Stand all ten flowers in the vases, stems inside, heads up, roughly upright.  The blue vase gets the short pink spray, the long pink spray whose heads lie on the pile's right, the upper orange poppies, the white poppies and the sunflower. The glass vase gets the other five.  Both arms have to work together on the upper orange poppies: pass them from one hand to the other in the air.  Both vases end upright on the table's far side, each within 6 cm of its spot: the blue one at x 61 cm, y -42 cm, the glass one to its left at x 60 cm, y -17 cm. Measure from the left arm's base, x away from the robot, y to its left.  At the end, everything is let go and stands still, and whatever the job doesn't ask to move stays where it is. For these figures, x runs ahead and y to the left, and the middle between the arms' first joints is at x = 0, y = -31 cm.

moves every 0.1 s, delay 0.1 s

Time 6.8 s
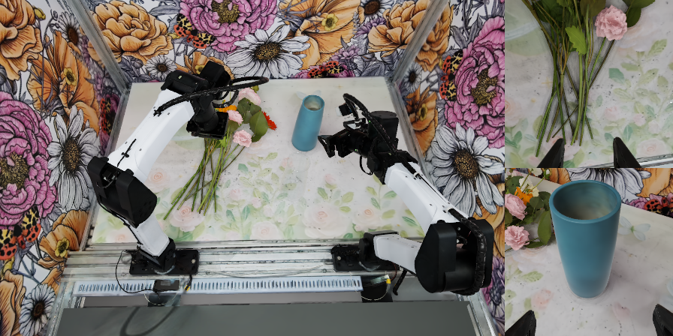C561 R554681382455552573585501552095 L467670372504598521598500483040

R484504526 L500535512500503500495
R484504531 L500544515501504500495
R489501528501504501500 L501539516502505500500
R490499527502504501500 L500538520503505499500
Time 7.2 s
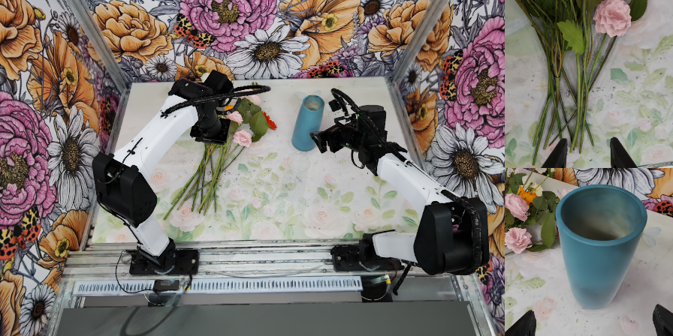C561 R548683388454554570584501554095 L468682372503598517598500480036

R491499526502504501500 L499536522504505498500
R492500525502504501500 L498535520503505499500
R492501525501503501500 L498532517503505499494
R493501523501503501500 L499527516503504499494
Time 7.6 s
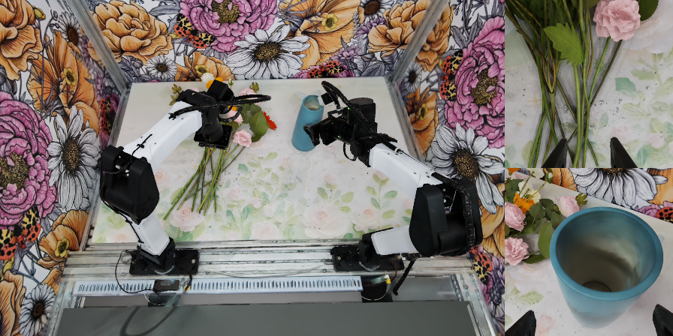C561 R544683394454554571584501554095 L468692377505598518597500477033

R493501523502503501500 L498523513503504499500
R496501517501503501500 L497517511502503499500
R497502516501503500500 L497512507
R498501515501503500500 L496508505
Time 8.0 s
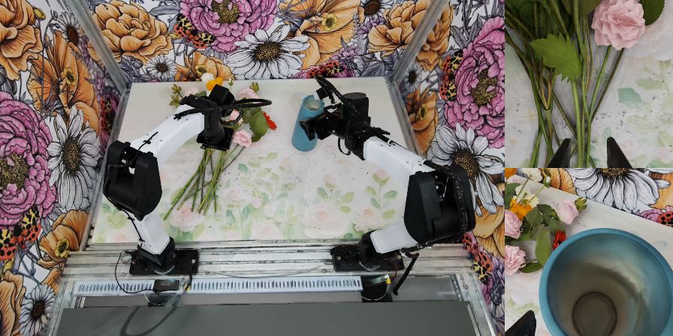C561 R542683399454553572585501553095 L469696379506598520597499474030

R497502514 L495507503
R497504513 L495507502
R497504513 L494507501
R497503514 L494507501
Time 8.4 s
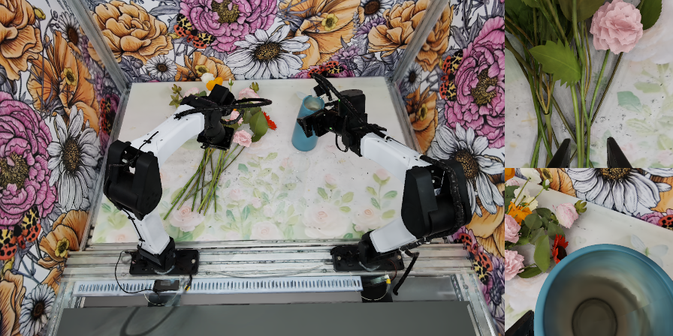C561 R540683401454553571585501553095 L469697380506598520596499474030

R498502512 L495506501
R500502510 L497503501
R501502507
R501503506
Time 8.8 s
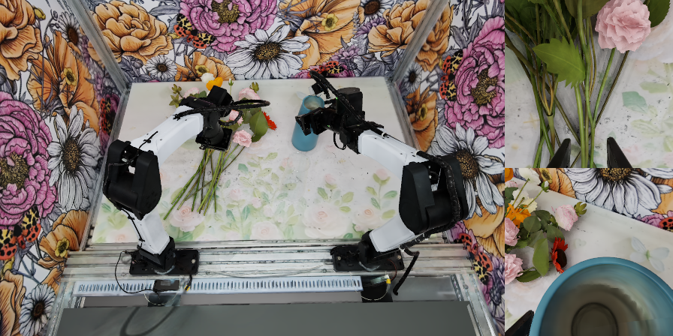C561 R539683403455553572585501553095 L467698380506598520596500473030

R502503506
R501503506501502501460
R501503505500502501460
R500502503500501501472
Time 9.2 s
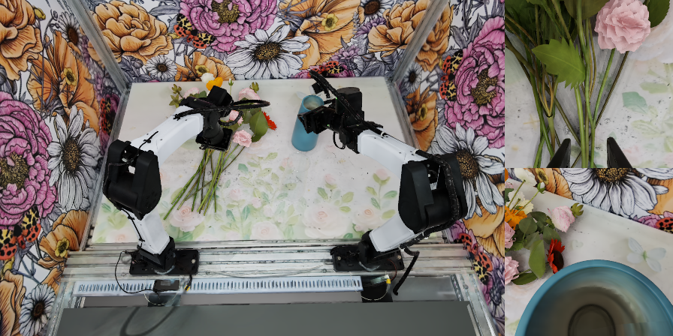C561 R540683404456552573586501551079 L467698380506598520596500473030

R500502502500500500472
R500502501500500500472
R500502501
hold
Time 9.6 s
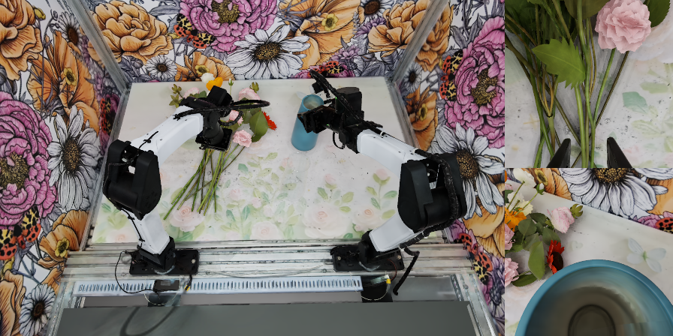C561 R540683404456552573586501551079 L467698380506598520596500473030

hold
hold
hold
hold
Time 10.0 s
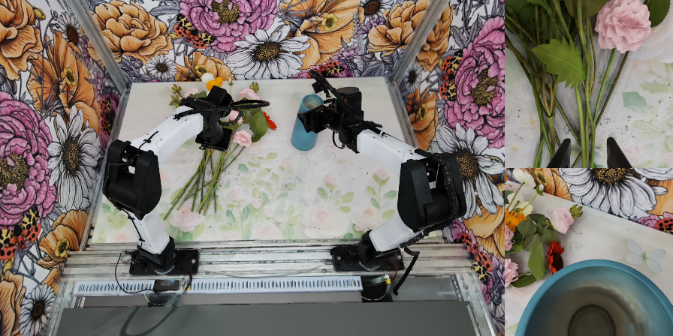C561 R540683405456552573586501551079 L467698380506598520596500473028

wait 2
R501493499 L501510501500498500491
R501485499 L502520503500496500491
R501477499 L503529506500495500489
R501470498 L505532509501495500493
R500462499 L506530511502496499500
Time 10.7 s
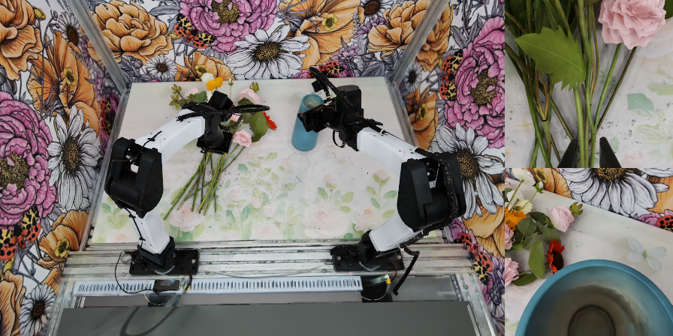C561 R540683404457556571586502551079 L467706380505598517597500476015

R500455501504500501490 L506526512503497499500
R497451510506501502490 L506523514504498499500
R494447520509502502490 L506523514504498499500
R489450535512504503490 L505516511504498499500
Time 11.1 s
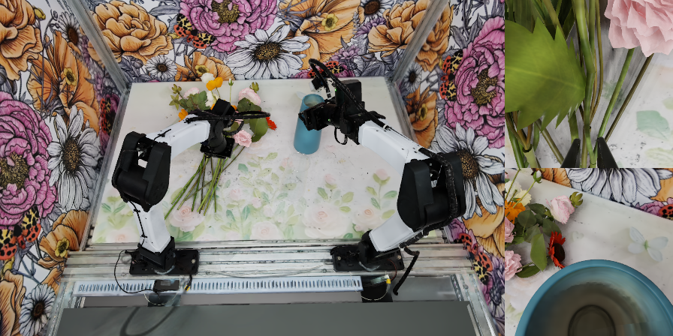C561 R540681405459561567587504550079 L468715381505598518597499477015

R486457544512505503490 L504508508503498500500
R485462544512506503490 L503501507503499500500
R485463546511507503490 L503499506
R486459547512508504490 L502499505
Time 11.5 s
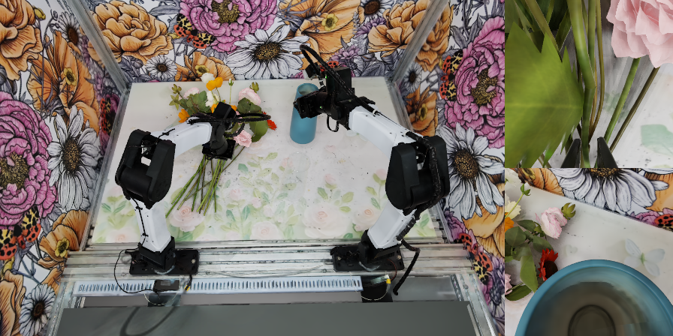C561 R536682417463563568589502545079 L468717382505598519597499478015

R486454549514508504490 L502499504
R486456549513508504490 L502499504502499500485
R487458548512508504490 L501499503501499500485
R488457544512508504490 L501499502
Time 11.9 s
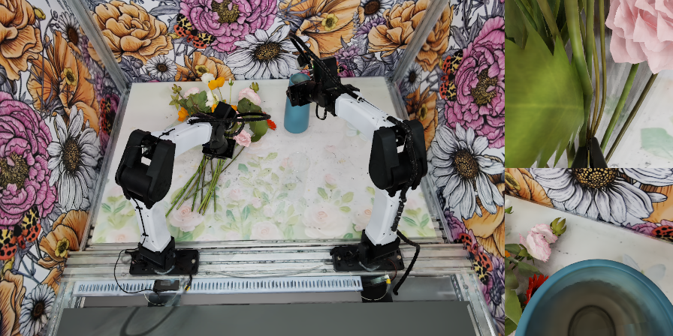C561 R531682431468562572592502540079 L468717383505598520598499479003

R490463536512507503490 L501499502
R492468530511506503490 L501499502
R495474521510504503490 L500499502
R497481516509503503490 L500499502
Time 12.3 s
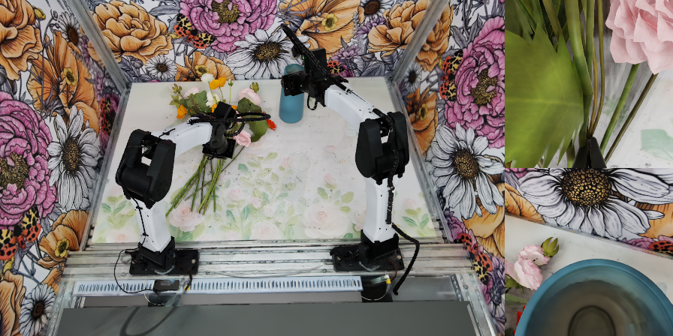C561 R528683441471559575594501535079 L468717383505598520598499479003

R499486510509503503490 L500499502
R499491508508502502490 L501498502
R499494506507502502490 L500499501
R499494504506502501490
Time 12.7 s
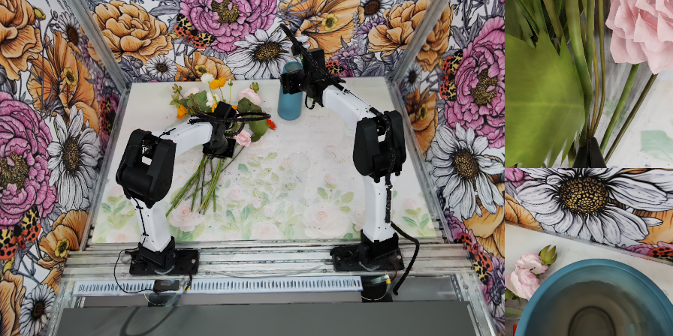C561 R528683443471556578594501534079 L468717384505598520598499479003

R500497503504501501490
R500500502503501501490
R500503501503501500490
R500505500
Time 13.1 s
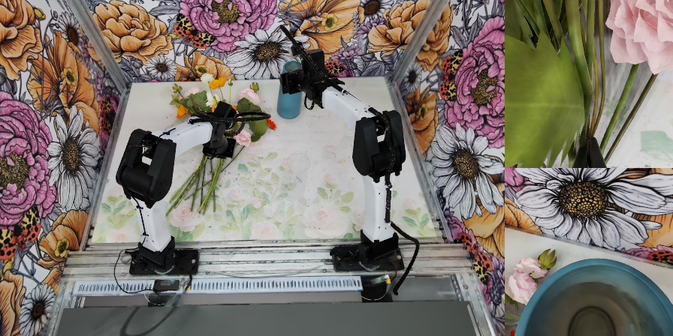C561 R528683444471554579594501534079 L468717384505598520598499479003

R501508500
R501507498
R501507498
R501507497
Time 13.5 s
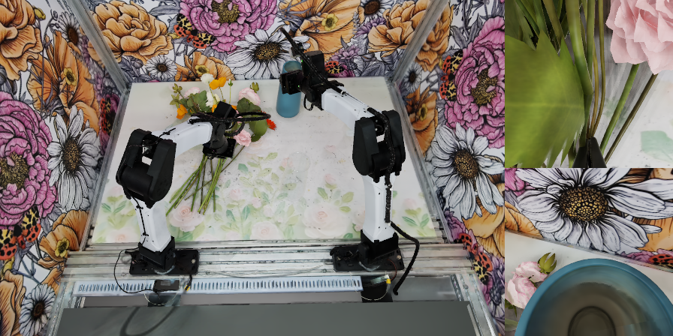C561 R528683445471551581594501534079 L468717384505598520598499479003

R501507497
R501507497
R501507497
R502506497
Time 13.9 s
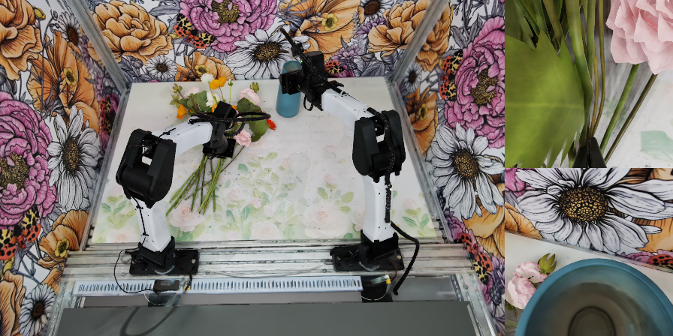C561 R527683445471551581594501534079 L468717384505598520598499479003

R502506497
R502506496
R502506496
R502506496497500499517 L502488500501500500498
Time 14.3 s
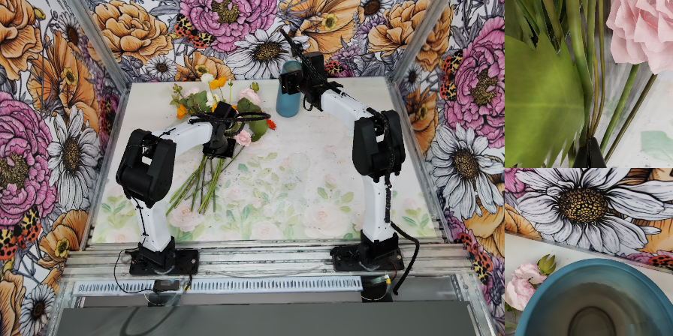C561 R527683445471550581594501533079 L468717384505598520598499479003

R502506496497500499517 L503476500502500500498
R506503484497500499515 L504464499504500499498
R509493475 L505454497506500499498
R511481466 L507448492509500497498
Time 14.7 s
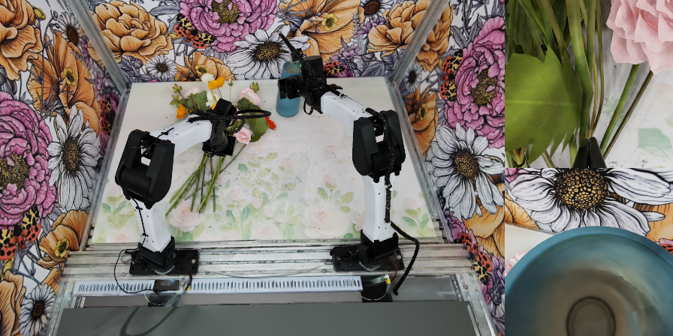C561 R529693440473559576594500533094 L469711384505597523598500479003

R511457466508500503500 L508447488510500497498
R509449473510500504500 L507455487509499497498
R507451477510500504500 L506458485509499497498
R506456478510499504500 L505460484510499497498
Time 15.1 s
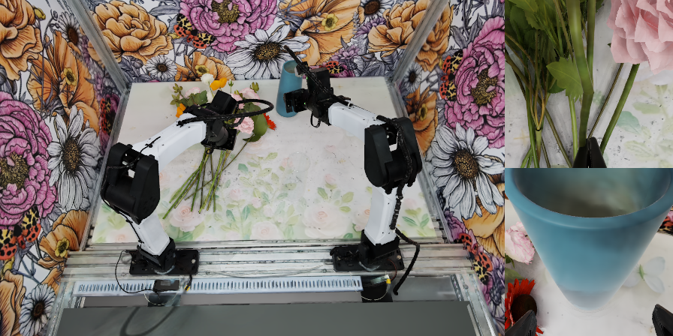C561 R534689427474559576595500532094 L472694382508593536597500478003

R507462474508499504500 L504458482511499497498
R504463484508499504500 L502470485508498498498
R505460483509500504500 L501472486508498498498
R508461479509501504500 L502472486509498498498
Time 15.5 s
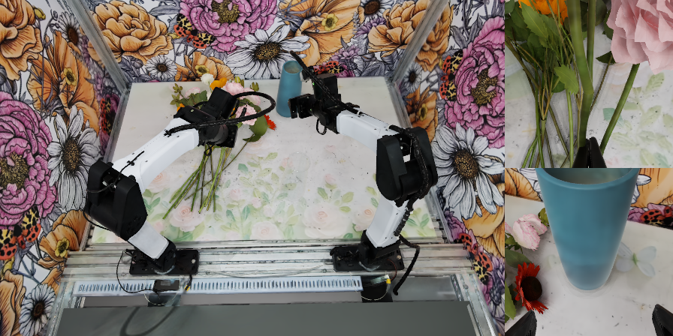C561 R536687420474559577595500532094 L474683380511588547597500478003

R512464470508501503500 L503465484512498497498
R508463481508501504500 L502471487509499497498
R509462480508501504500 L501471489510498497498
R513467475507502503500 L501473491511498498498
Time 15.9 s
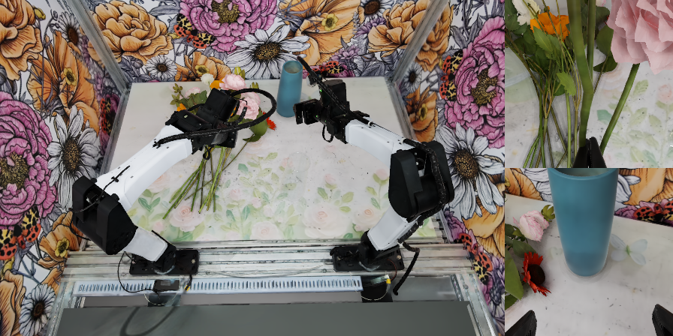C561 R540682412474557578595500531094 L475673377513582556597500478003

R518470465505503503500 L505467490514498497498
R514470475506503503500 L503473492511499497498
R515469476506503503500 L502471495513498496498
R517474473504503502500 L503469497514498495498
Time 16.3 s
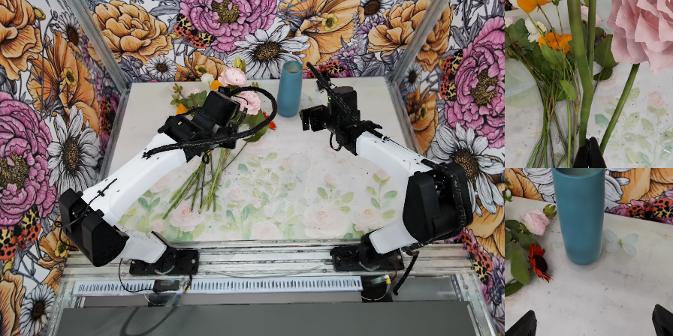C561 R544678402476555580596500529094 L476664373514575565597502477003

R521478464503504502500 L506464495516498494498
R515477474503503502500 L505469497514498494498
R515477473504503502500 L505468499514498494498
R517480471503503502500 L506466501515499494498
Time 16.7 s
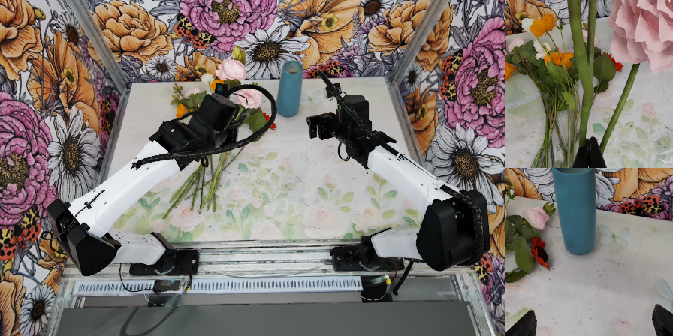C561 R549674392477554581596499527094 L477655371516566574597502477003

R521482463502504502500 L508461500517500493498
R517480473502503502500 L506466500515500494498
R518480474502504502500 L507463503516500493498
R519485470501504501500 L509461506516501493498
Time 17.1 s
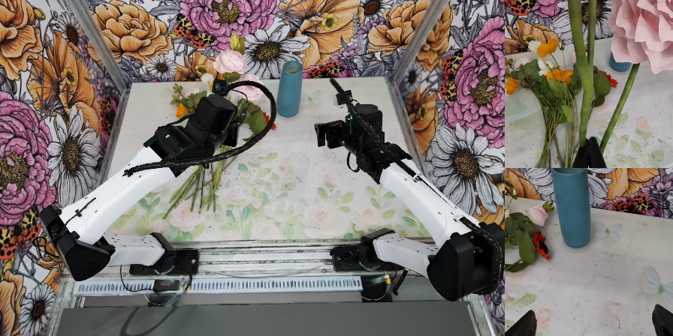C561 R553670382479553582597500525094 L479647371518556581597500478003

R523486462501505501500 L512457508518503493498
R518485471502504502500 L510462506515503493498
R518485471501504502500 L512457509516504492498
R519489469500503501500 L514453511517505491498
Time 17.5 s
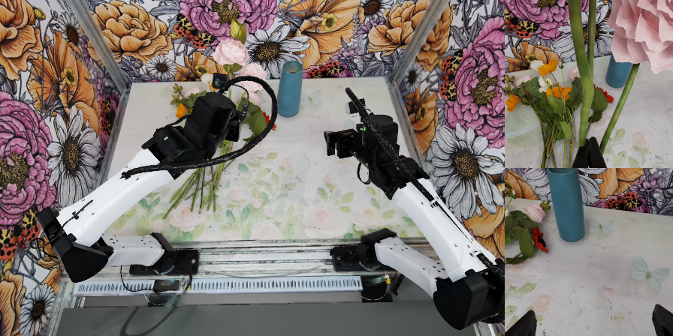C561 R559667372481552584598500522094 L481640373521547586597500476003

R522490462499503501500 L516446514519506490498
R517489470 L514452512516505490498
R511493468500499501500 L518450516517507489498
R507497465499495500500 L520451521517509489498
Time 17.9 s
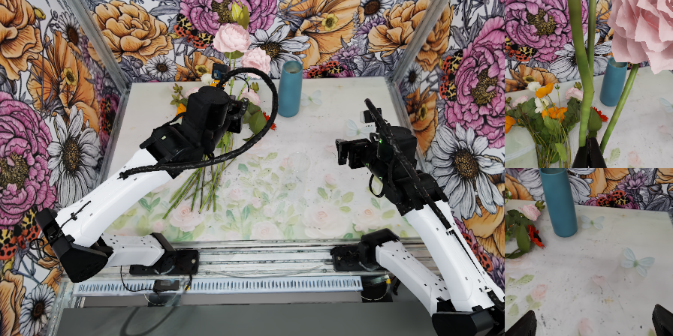C561 R565664362484551585598500518094 L485631375527534590596498472003

R507498462499494500500 L521450524518510489498
R499501465500489501500 L523446524519511488498
R490505470500485501500 L524441523520512487498
R484510476499482500500 L524439522521512487498
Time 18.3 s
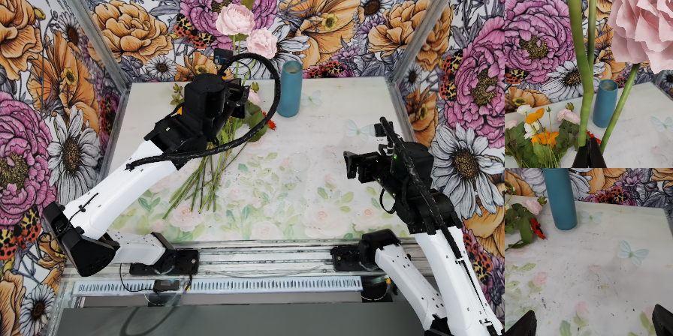C561 R567666351479551583597500524094 L490621385535520591594495465003

R479512481499479500500 L523438522521512487498
R476509485501478501500 L523438521522512487498
R475507488502478502500 L521439519521512488498
R473506488503477502500 L521438518522512488498
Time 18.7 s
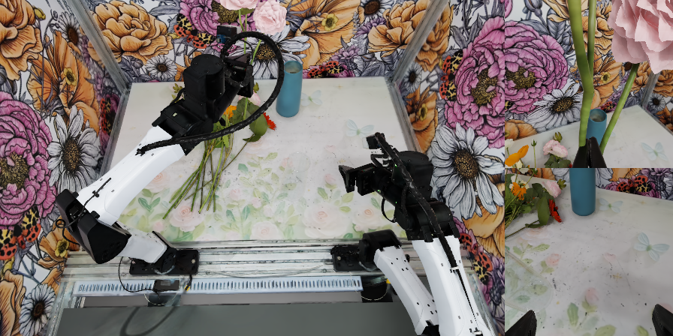C561 R563672347468555577592500538094 L495611392542507590591493458003

R472504489504477502500 L521437518523512487498
R473503490505477503500 L520439516522512488498
R472502490506477503500 L522447520522512488498
R471501491507476503500 L524453523522511489498
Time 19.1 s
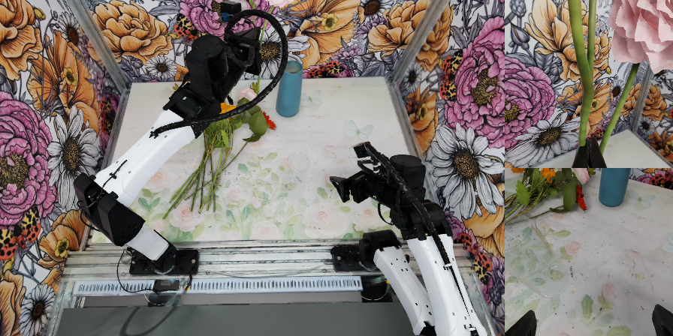C561 R557678344454557568584502554094 L501600401549491587586491450003

R473498492508478503500 L522460521521510490498
R473498492507478504500 L523474521518508491498
R472499492507476504500 L522482521517506491498
R474499492506478504500 L518482518516505491498
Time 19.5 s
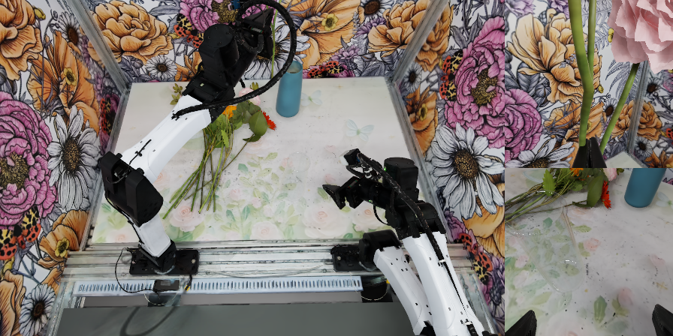C561 R551683341443556560573502568094 L509599411552479583583492445003

R475498492506479504500 L517488519515504492498
R477496492506481504500 L516490518514504492498
R481494494506484504500 L511486512513503493498
R486491496506488504500 L510489510512503494498
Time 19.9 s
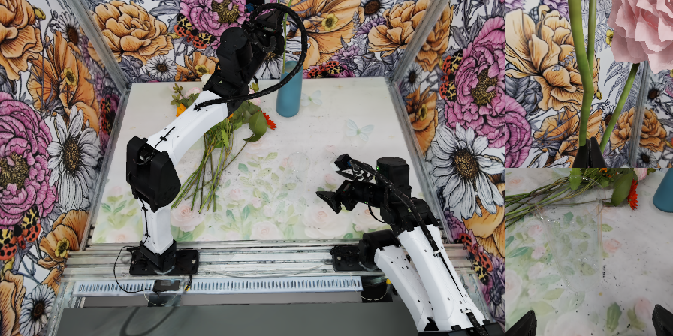C561 R546686339434556551562503578094 L516604420552473581582492444003

R489489497506492504500 L507490507511503494498
R491487497505493504500 L507489506511503494498
R492488497504494504500 L505488503510503495498
R494488498504495504500 L504489502509503496498
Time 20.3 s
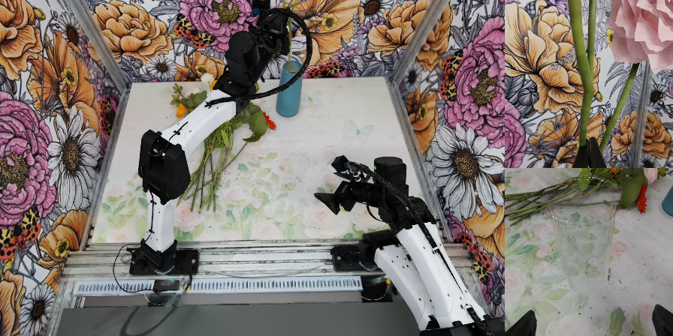C561 R545686339432555549560502580094 L519608424552470580582492444003

R494488498504496503500 L503487500509503496498
R495489499504496503500 L502486499509503496498
R497491499503498502500 L503488500508503496498
R498492500503499502500 L503490500508503496498
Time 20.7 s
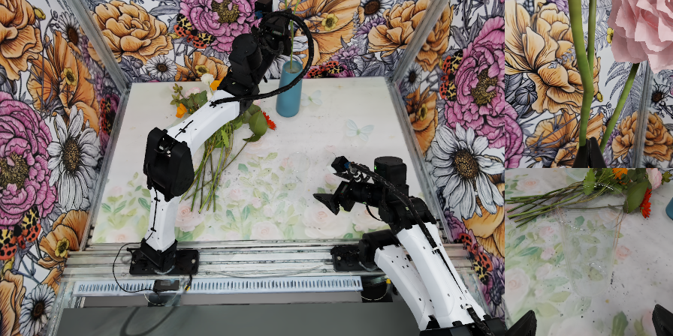C561 R544685338429552547557502582094 L520609426552468579582492443003

R499494500 L503490500507503497498
R500495501 L503491500507503497498
R501498501 L502488499507503497498
R501498501 L501486497507503497498
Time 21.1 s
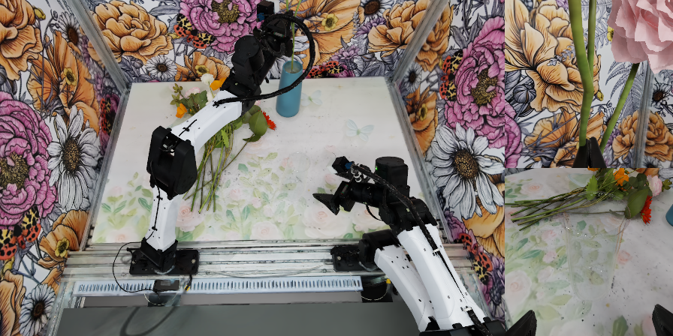C561 R543684338429551548556500583094 L521611427552468579582492443003

L500485496507503497498
L500484495507503497498
L500484495507503497498
L500485495507503497498
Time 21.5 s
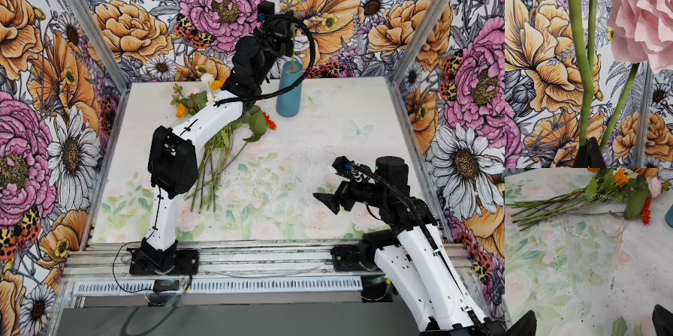C561 R543683338428550548556500583094 L521610427552466578582492443003

L500487496506503497498
L499492498504502498498
L499496500
hold
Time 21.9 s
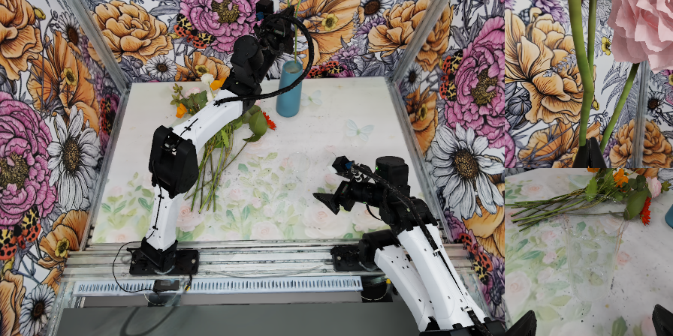C561 R543683338428550548556500583094 L521607426553461576580494441003

hold
L501502500
L501502500
L500502501
L500502501
L500502500
L500502500
L500502500
L500502501
L500502501
L500502501
L500502501
L500502500
hold
L500502500
L500502501
R490505508 L501515503
R481510516 L501527506
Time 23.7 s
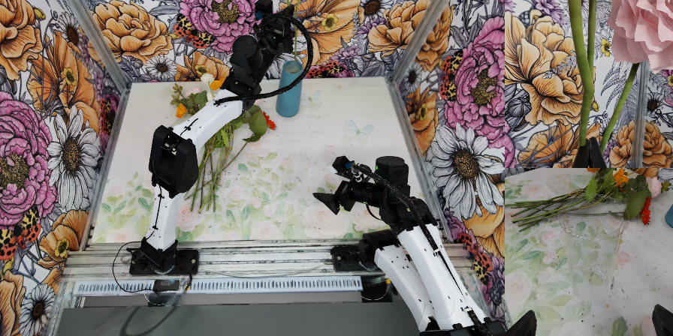C561 R543683338428550548556501583094 L521607426553461575580494440003

R473513524 L502540510
R472517531500503499500 L502546512
R483511527502505500500 L500533509
R483505528504506501500 L501531509501499500498
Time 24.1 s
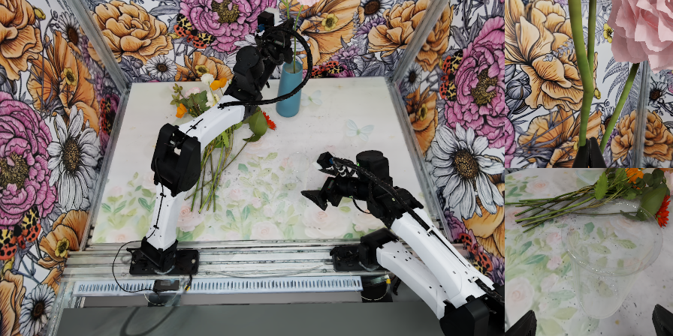C561 R533689344428555542553505585094 L523623430553466577581493441003

R480502527505505501500 L502527509
R482500521505503501500 L500517506503500499498
R481500522505503501500 L503527510501500500498
R479495525506504501500 L504532513499500501498
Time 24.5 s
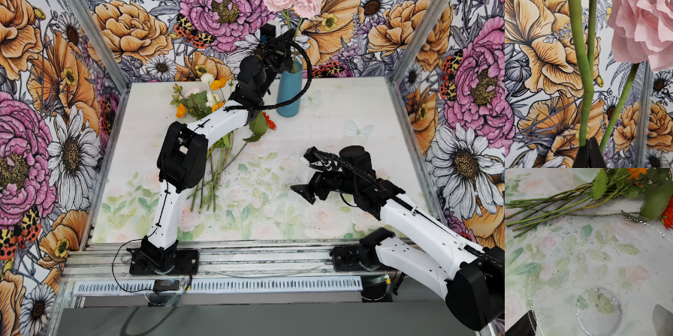C561 R528692348429556542554505584094 L524629432553466577581493441003

R481489521507503502500 L503525510
R489488517507503503500 L505528512498500502498
R497489512507503503500 L506525513497500503498
R499491508506503502500 L504514510
